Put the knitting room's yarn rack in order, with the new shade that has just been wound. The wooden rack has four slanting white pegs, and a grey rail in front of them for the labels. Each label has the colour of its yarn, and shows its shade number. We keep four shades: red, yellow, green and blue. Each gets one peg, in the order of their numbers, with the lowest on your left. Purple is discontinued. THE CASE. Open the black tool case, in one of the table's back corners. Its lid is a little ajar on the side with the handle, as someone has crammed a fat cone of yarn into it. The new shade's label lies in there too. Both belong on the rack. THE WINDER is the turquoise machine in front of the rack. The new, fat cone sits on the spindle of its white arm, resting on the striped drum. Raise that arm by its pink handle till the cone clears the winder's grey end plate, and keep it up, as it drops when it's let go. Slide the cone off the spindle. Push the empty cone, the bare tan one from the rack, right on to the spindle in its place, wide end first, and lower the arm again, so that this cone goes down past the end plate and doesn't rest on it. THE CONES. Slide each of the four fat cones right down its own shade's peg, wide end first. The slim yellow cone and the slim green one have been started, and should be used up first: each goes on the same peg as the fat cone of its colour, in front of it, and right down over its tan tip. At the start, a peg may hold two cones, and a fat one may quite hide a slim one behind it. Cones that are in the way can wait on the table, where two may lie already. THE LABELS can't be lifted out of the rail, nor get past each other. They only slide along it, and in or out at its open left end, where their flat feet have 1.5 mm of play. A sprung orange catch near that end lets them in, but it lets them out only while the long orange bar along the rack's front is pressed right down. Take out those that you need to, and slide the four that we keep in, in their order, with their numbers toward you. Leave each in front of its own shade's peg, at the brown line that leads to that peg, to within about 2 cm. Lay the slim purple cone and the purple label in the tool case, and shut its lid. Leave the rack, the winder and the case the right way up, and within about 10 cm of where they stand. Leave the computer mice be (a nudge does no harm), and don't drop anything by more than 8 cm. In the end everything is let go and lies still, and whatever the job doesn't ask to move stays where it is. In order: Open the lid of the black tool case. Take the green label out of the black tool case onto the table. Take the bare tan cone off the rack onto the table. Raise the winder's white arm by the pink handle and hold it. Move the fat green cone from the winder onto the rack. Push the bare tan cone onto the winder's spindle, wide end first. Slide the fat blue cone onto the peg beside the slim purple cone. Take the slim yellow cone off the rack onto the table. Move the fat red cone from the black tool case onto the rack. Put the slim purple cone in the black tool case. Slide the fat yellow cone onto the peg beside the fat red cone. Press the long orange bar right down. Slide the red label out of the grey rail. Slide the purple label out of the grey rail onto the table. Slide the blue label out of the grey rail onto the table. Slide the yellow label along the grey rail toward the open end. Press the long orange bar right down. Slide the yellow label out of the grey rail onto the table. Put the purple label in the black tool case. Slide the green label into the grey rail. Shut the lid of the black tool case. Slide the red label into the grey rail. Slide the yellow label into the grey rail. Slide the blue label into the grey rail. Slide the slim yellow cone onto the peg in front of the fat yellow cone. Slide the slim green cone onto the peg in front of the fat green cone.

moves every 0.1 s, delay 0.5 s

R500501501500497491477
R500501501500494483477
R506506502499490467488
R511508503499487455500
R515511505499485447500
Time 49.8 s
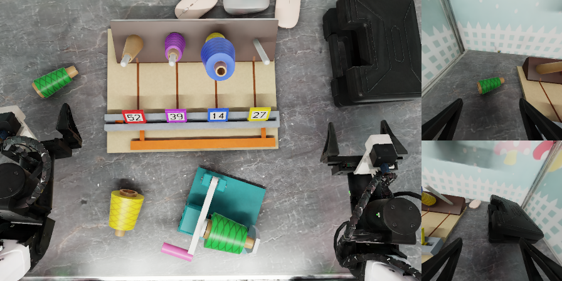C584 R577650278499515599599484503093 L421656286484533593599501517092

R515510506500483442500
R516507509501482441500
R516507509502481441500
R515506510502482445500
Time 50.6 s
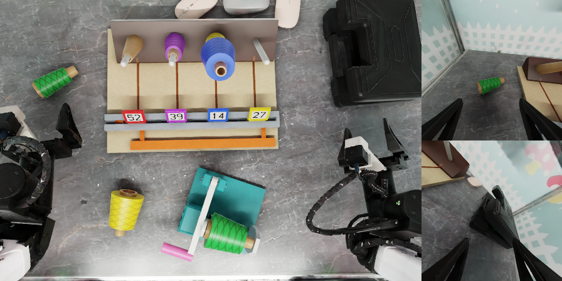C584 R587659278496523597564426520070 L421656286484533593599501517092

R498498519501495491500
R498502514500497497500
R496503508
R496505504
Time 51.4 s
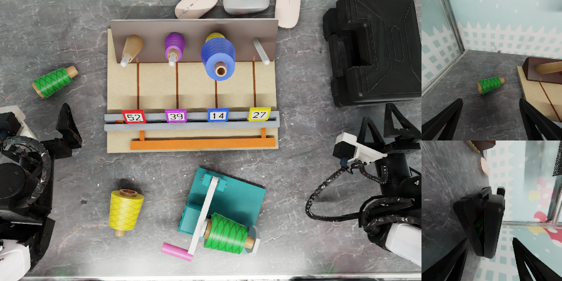C584 R594660285493522597512403523070 L421656286484533593599501517092

R498503502
R499502501
hold
hold
hold
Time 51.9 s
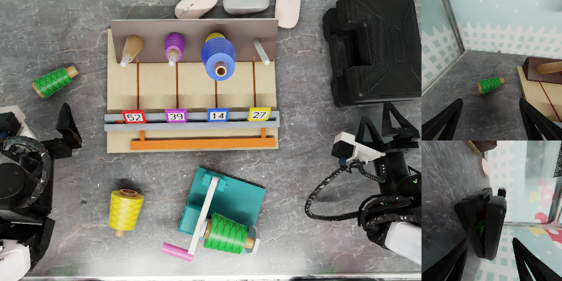C584 R593661286492523597512404524070 L421656286484533593599501517092

hold
R500500502
R500500505499500501500
R498500510
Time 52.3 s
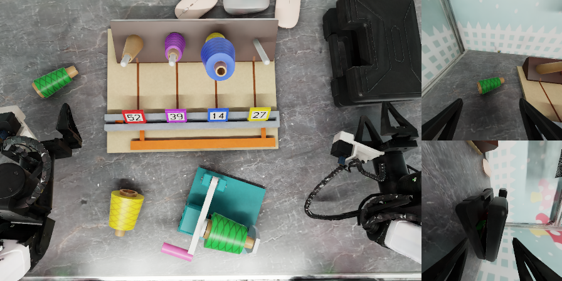C584 R593662286492523597512404524070 L421656286484533593599501517092

R497500515
R498501513
R500502510
R502502504
R503502502
R504501500
R504501500
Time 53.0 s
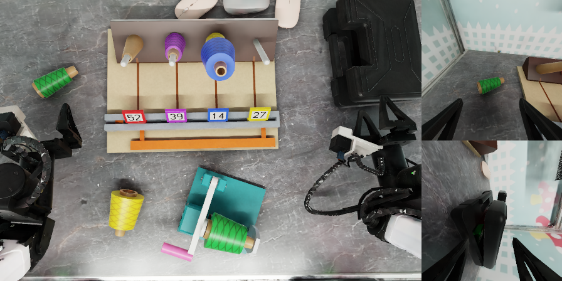C584 R591661291489523597511404524070 L421656286484533593599501517092

R504500500
R504500500
R504500503
R503500506
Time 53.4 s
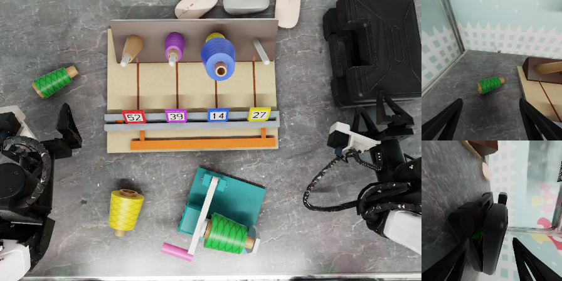C584 R590662292489524596511404525070 L421656286484533593599501517092

R502501511
R500501515
R499501517
R499501518
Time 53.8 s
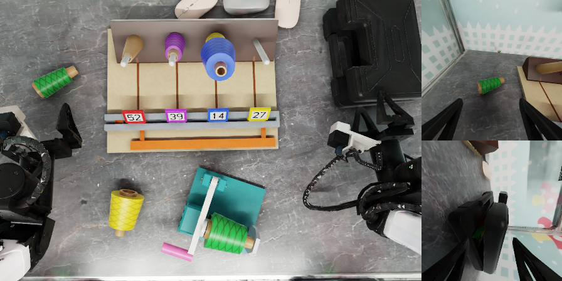C584 R591662292490524597511404525070 L421656286484533593599501517092

R499501514
R499502510
R499502504
R500502502
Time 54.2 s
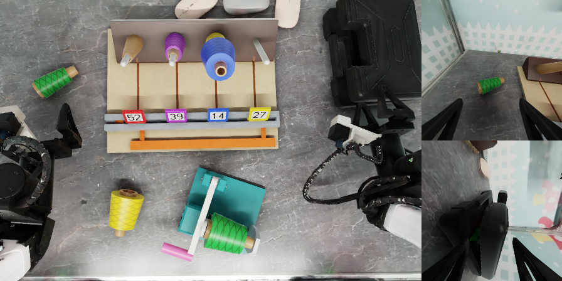C584 R591662296491524597511404525070 L421656286484533593599501517092

R500498500501500504500
R501494500503500507500
R503487499505501513500
R505480498507502517500
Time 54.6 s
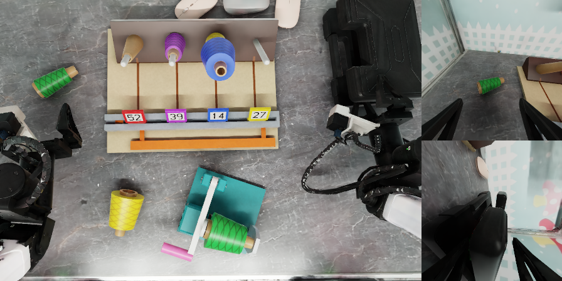C584 R591661300491524597511404525070 L421656286484533593599501517092

R507474498507502522500
R511470497506503526500
R515462497506503528500
R516455498506502529500
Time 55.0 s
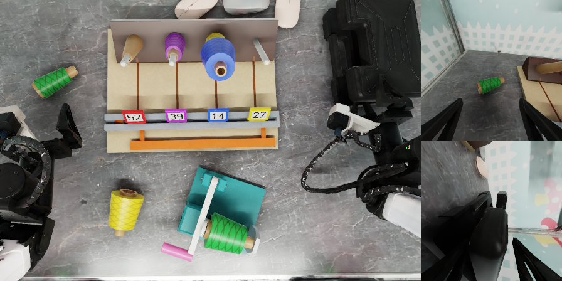C584 R591661300491524597517405525070 L421656286484533593599501517092

R519450500510501528500
R521446500514500527500
R523451500515500527500
R524453499515500527500
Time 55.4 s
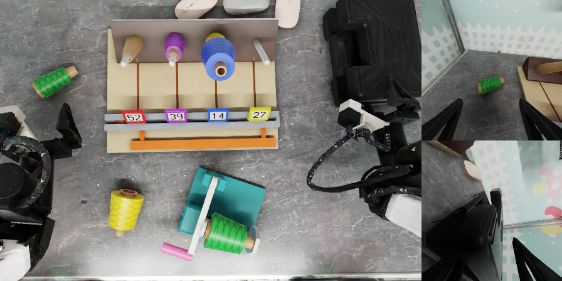C584 R594658300491521597540411523070 L421656286484533593599501517092

R526455500512500527500
R528460501509500527500
R530464501506500527500
R531468501504499528500
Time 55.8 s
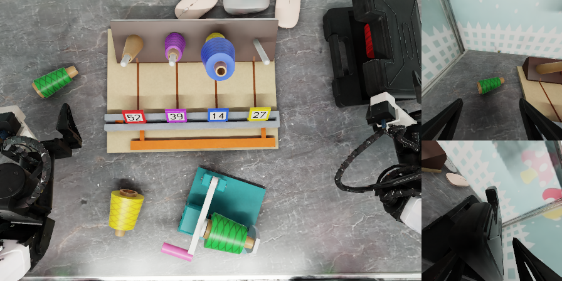C584 R600650300489515598564426518070 L421656286484533593599501517092

R530474500503499528500
R529479500503499528500
R528490500502498529500
R529500500501498529500
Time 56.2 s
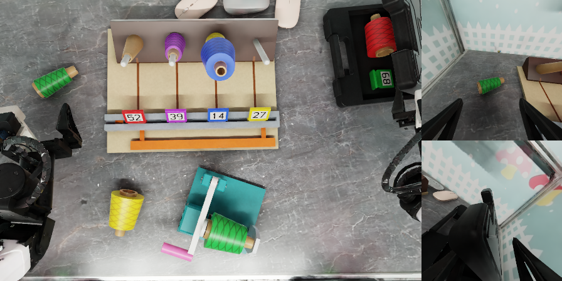C584 R609642301489506599583445512070 L421656286484533593599501517092

R531507499501501529500
R532510499501504528500
R531510499502509526500
R531508501503514524500
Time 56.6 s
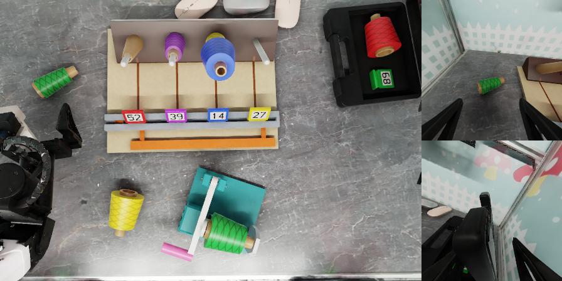C584 R619636302489501599594469511070 L421656286484533593599501517092

R530507501504518522500
R531506502505522521500
R529508502506523518500
R527509503507523516500
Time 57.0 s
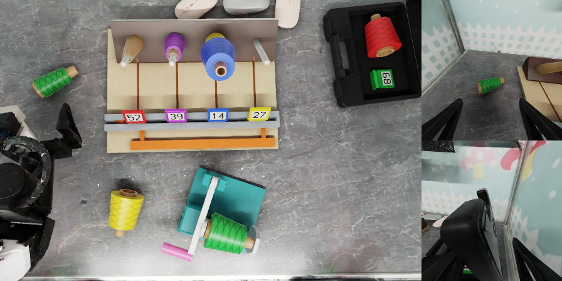C584 R627641303491502600600498509070 L421656286484533593599501517092

R521510503506520511500
R519510503506517508500
R515505502505512504500
R511503502505508503500
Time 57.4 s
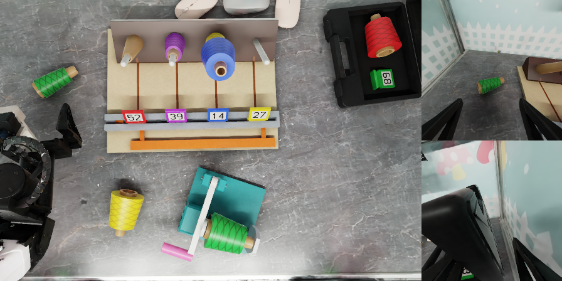C584 R635646304509502600598520491070 L421656286484533593599501517092

R507497501504505500500
R505493500504503499500
R503490500504502498500
R502490501504501497500
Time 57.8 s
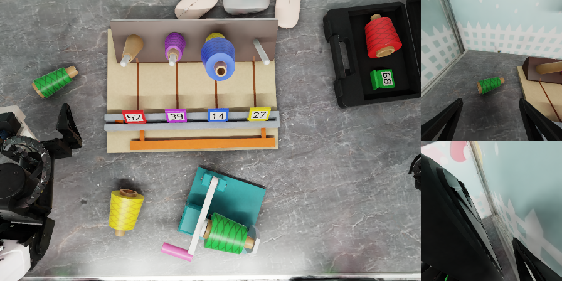C584 R638653306524503597592532476070 L421656286484533593599501517092

R501490501504501497500
R501490501504501497500
R501493500503501498500
R500496500
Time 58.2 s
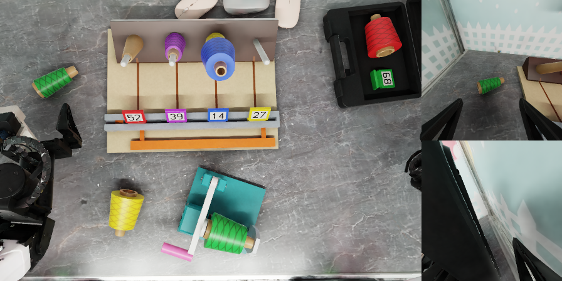C584 R640655305528504596590534473070 L421656286484533593599501517092

hold
hold
hold
hold
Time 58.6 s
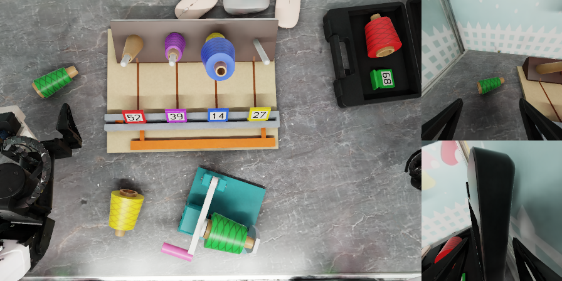C584 R640653306529501596590534473070 L421656286484533593599501517092

hold
hold
hold
R499501496500499500500
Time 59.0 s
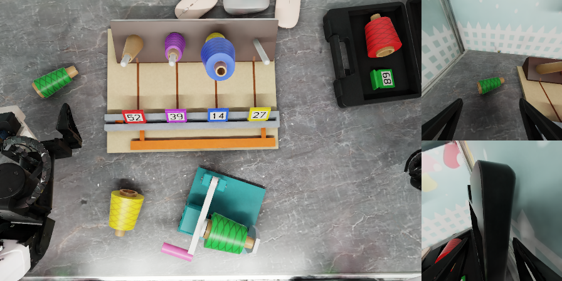C584 R640652306529499596590533473070 L421656286484533593599501517092

R498500493
R498500483
R498500473500498499500
R499499467500498500500
R503492464501499500500
R502490468499499505500
R500493472496500510500
R492497479491502520494
R485505482485504529494
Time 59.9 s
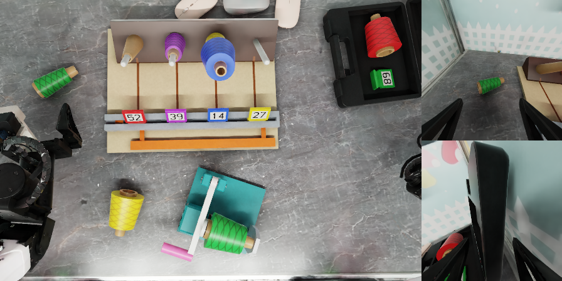C584 R640657300529504596589535471070 L421656286484533593599501517092

R477506487482505533500
R472509490479507534500
R467514493477508533500
R467514495475510532500
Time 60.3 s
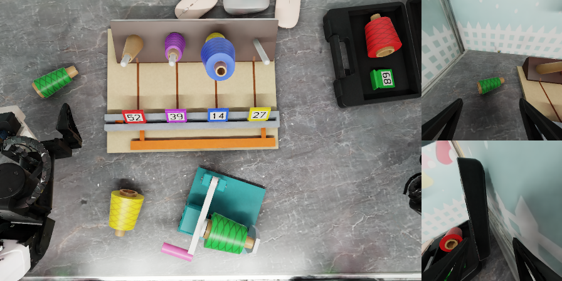C584 R641656291531509595586541468068 L421656286484533593599501517092

R467511494474513529500
R466508493472514528500
R465507492470516525500
R464506490469517523500
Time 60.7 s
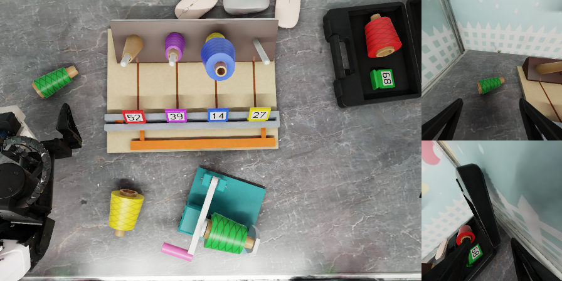C584 R633653290529531591571557458065 L421656286484533593599501517092

R463507488467518520500
R463512487464518519500
R464520487461519515500
R465524484459519512500
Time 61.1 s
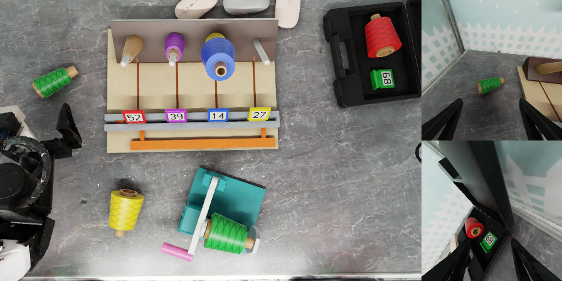C584 R622651295526556579551561440065 L421656286484533593599501517092

R468525483459518507500
R472523483461517503500
R481527484464515499500
R487529484467513496500
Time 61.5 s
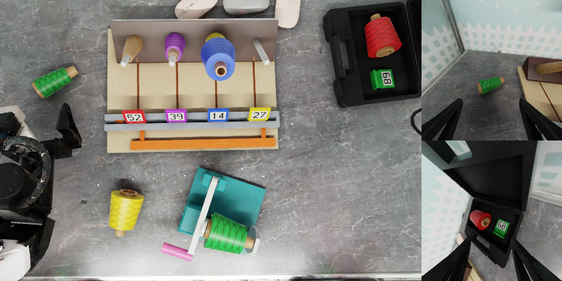C584 R610647302524577559534551421065 L421656286484533593599501517092

R498536483472510495500
R506540483476508495500
R510534478482505496500
R510525479487503497500
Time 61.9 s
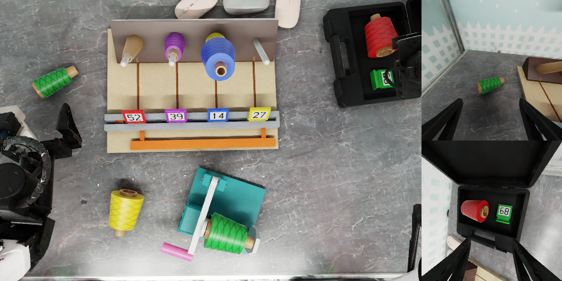C584 R599652309526591532521527406065 L421656286484533593599501517092

R508510479491502498500
R507503484494502498500
R507499487495501499500
R506498487495501499500
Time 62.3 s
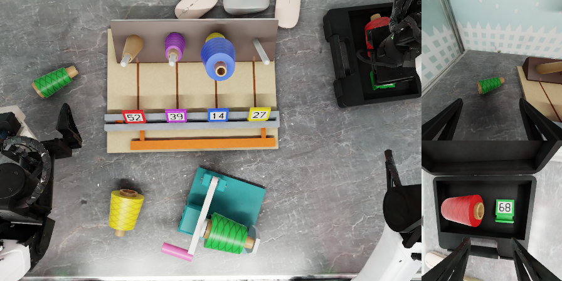C584 R597665313531594514515509402065 L421656286484533593599501517092

R506498486495501499500
R505498486495501499500
R504498487495501499500
R504497489496501499500
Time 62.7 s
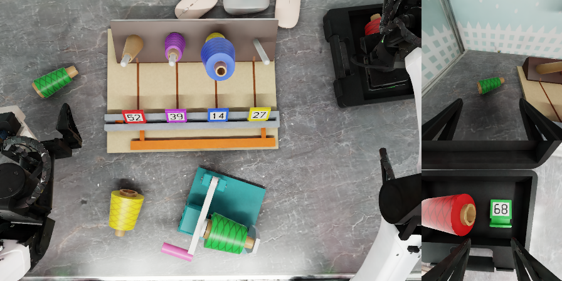C584 R598668311531594510514506401065 L421656286484533593599501517092

R504496492
R503496495
R502496497
R500495500
R499494501
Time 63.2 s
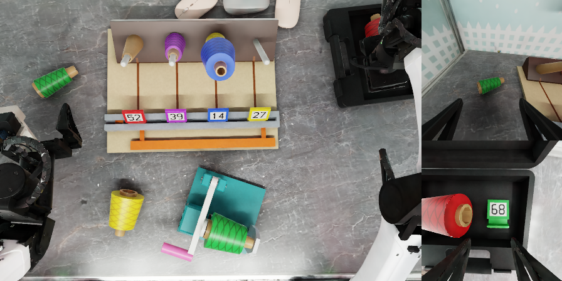C584 R598668309532595507514503401065 L421656286484533593599501517092

R499494502
R499495502
R499496502
R499499502
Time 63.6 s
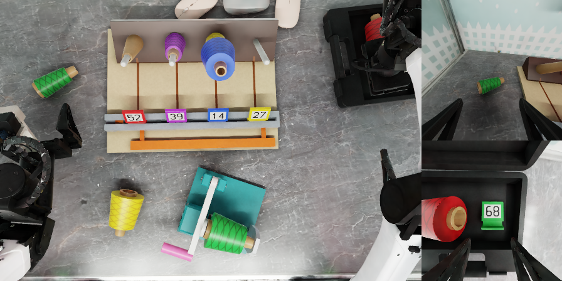C584 R599669307532594505514500401065 L421656286484533593599501517092

hold
hold
hold
hold
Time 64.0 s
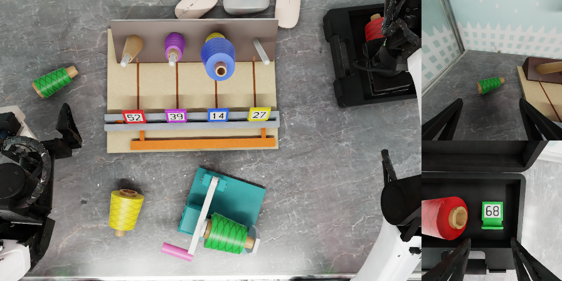C584 R599667307533594506514501401065 L421656286484533593599501517092

R501503502
R503505504502499500500
R505512504
R508519504
R511523503
R512523504
R510519503501498500500
R507514503
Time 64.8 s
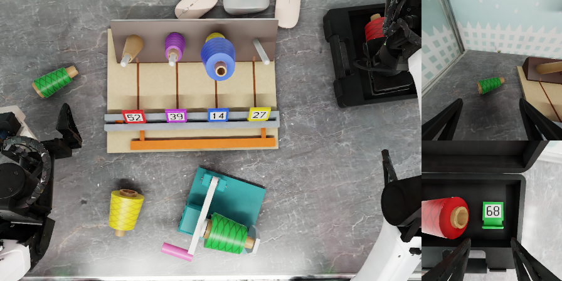C584 R599668307533594506514502401065 L421656286484533593599501517092

R504508503
R502507502
R502504502
R502502502
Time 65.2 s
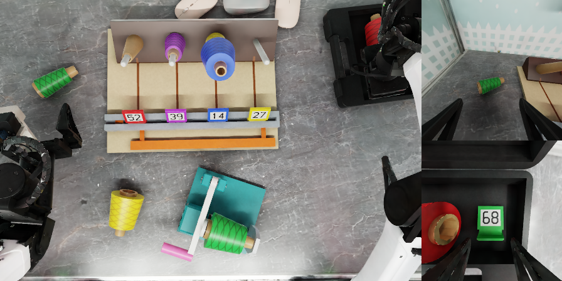C584 R602675306533594505513501401065 L421656286484533593599501517092

R502503502
R502503501
R501502500500499501460
R501502500500500501460
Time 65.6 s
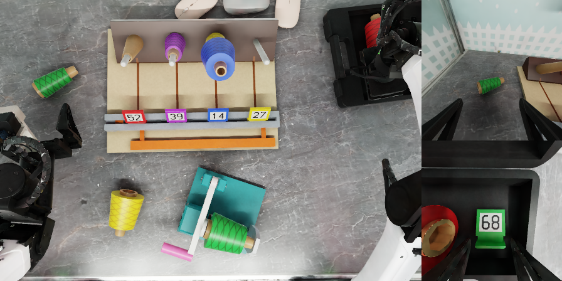C584 R602677307533594506514501401065 L421656286484533593599501517092

R500500500500500501460
R499501501500500501460
R498500501500500501460
R498501501500500501460
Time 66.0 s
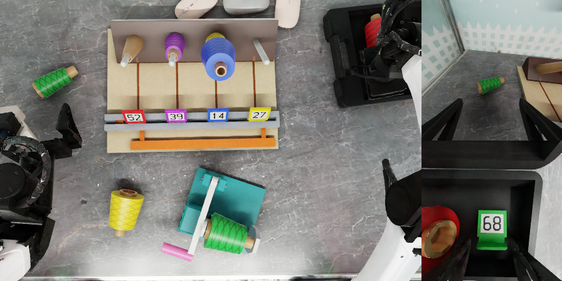C584 R603677307533594506514502401046 L421656286484533593599501517092

R498496499499500501490 L503505497495502499500
R498492496498500501490 L506511494490503498500
R498481495 L512509490485506496482
R498472494497499500490 L516503488482508493482
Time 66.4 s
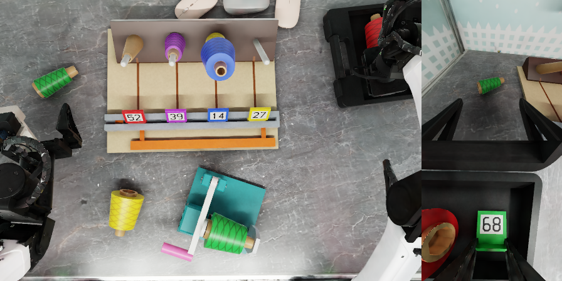C584 R603677307533594506514501401043 L421656286484533593599501517092

R499460500499495499490 L521494487480509490490
R499454504502491497490 L524493484477510489500
R486454501504478492490 L527494480473511487500
R474454498506467488490 L530495476470511486500
R453453492509457483490 L533493472467511484500
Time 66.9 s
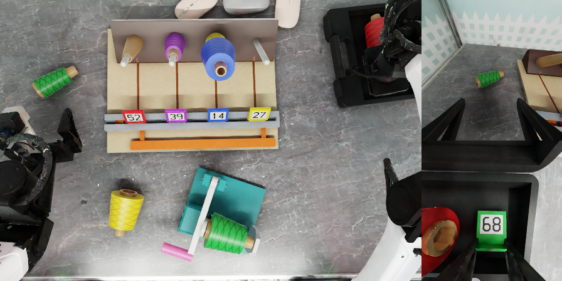C584 R603674307532594506515501401043 L423657284488543589599500513075

R437451497514451480490 L535490469465511483500
R425457497516450478490 L536486465462510481500
R423462497517452477490 L538486463459509480500
R423470497517456477490 L540489460455507478500
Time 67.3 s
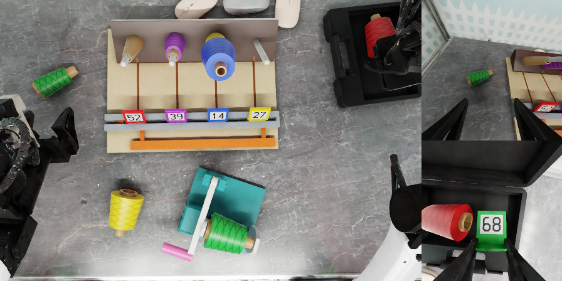C584 R601662305533593512529502404043 L429649283502557582599490504074

R422474495517459477490 L542489457451506477500
R421477494519462478490 L543486457449504476500
R419479493520464479490 L544481458448502476500
R418480492522466480490 L542485463450500477500
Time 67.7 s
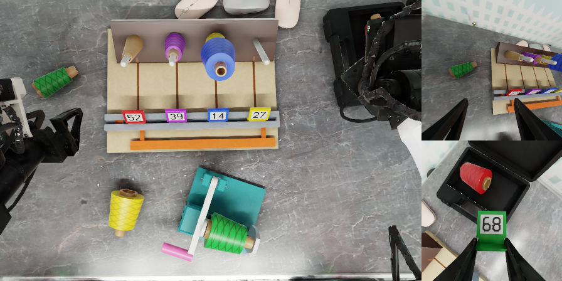C584 R577649296533585540574503433043 L439639282521574564596473499074

R416481492523468481490 L539489467453499479500
R415483491524470482490 L531501473461498484500
R414484490525472484490 L526508479470498488500
R414486489526474485490 L520511481479499493500
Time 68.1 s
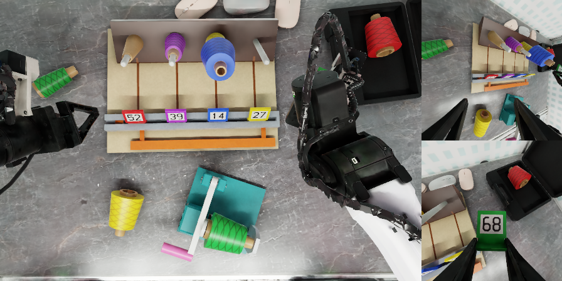C584 R550646288523573564596492474043 L451632279543585531588453508074

R413491488526475486490 L516510485487500496500
R413500487525476485490 L512505488492500497500
R415504484524476486490 L507503489493500498500
R427504486522480488490 L505503490494499498500
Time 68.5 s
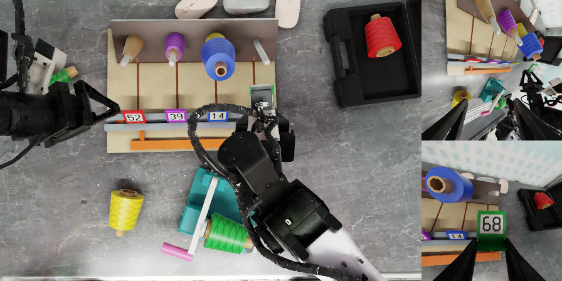C584 R522644280506557582597476510043 L460632278557582504579444526074

R439504487520483491490 L504502491494500498500
R461503492515489495490 L504502491494500498500
R477503495511493497490 L504500491495500498500
R488500498507497500490 L503501491495500499500
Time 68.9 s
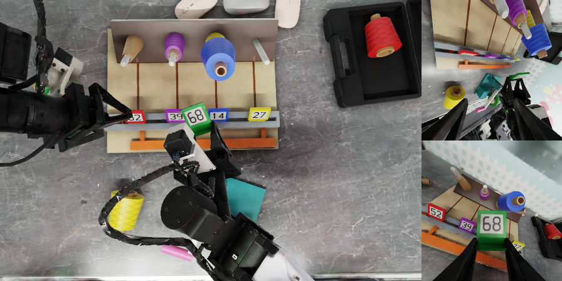C584 R498646274488542590586460530043 L463634276559581499577444529074

R493500499505499501490 L502501492495500500500
R494502499503500502490 L500501494496500500500
R495504498502500502490 L500501496
R495505498
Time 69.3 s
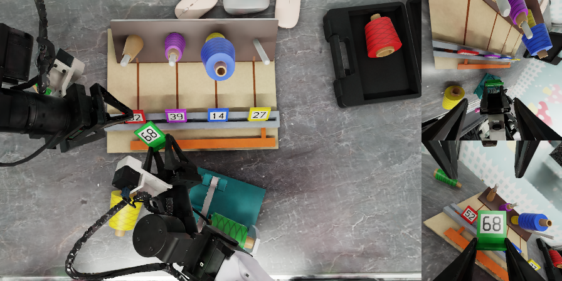C584 R480650268474530592573444539043 L464634276560580499576443530074

R495505498
R496505498
R498503499
hold
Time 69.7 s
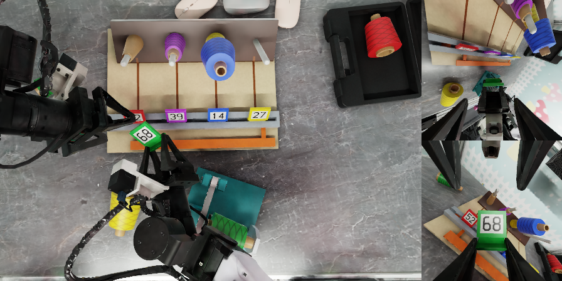C584 R479648269473528592572442539043 L464634274561579495576444532074

hold
hold
hold
hold
